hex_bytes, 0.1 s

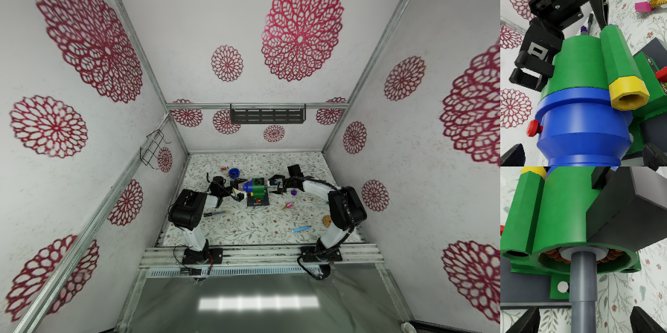R 128 772 497, -77 59 23, -5 -42 91, 71. L -29 770 483, 89 24 38, 2 83 -56, 92. Camera 878, 0 76 65, 100 0 0

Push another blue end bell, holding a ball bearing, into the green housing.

8097E579E8268208073C77E18137B17F28017EF000
